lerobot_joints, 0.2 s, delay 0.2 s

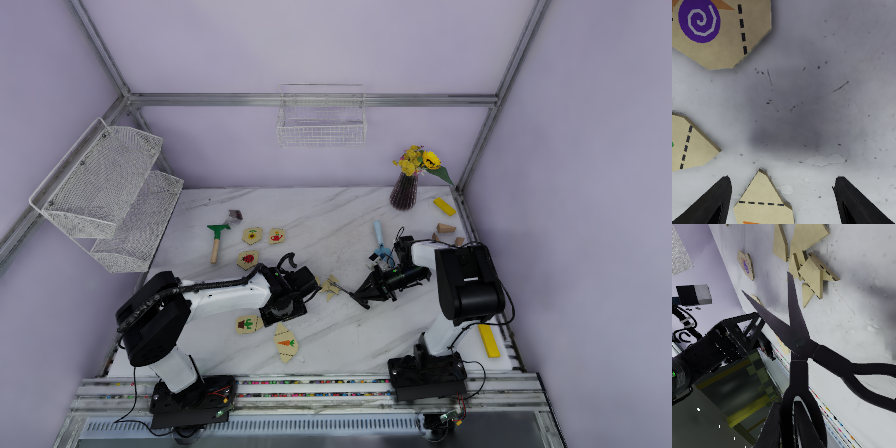R joints 2 92 42 -51 -62 3, 196 -147 90, -13 88 -46, -21 -48 -85, 8. L joints -58 97 58 -48 -13 -74, 184 75 39, 20 8 -98, 27 -96 -2, 72. Camera -179 -38 904, 62 -6 -79, -10 -100 0
{"right_j1.pos": 1.5, "right_j2.pos": 92.2, "right_j3.pos": 42.0, "right_j4.pos": -50.9, "right_j5.pos": -61.8, "right_j6.pos": 3.3, "right_grip.pos": 9, "left_j1.pos": -57.7, "left_j2.pos": 97.3, "left_j3.pos": 57.6, "left_j4.pos": -48.0, "left_j5.pos": -12.7, "left_j6.pos": -73.9, "left_grip.pos": 77}

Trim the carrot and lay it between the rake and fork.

{"right_j1.pos": 1.5, "right_j2.pos": 92.2, "right_j3.pos": 42.0, "right_j4.pos": -50.9, "right_j5.pos": -61.8, "right_j6.pos": 3.3, "right_grip.pos": 0, "left_j1.pos": -64.1, "left_j2.pos": 93.9, "left_j3.pos": 55.5, "left_j4.pos": -52.1, "left_j5.pos": -12.4, "left_j6.pos": -86.6, "left_grip.pos": 77}
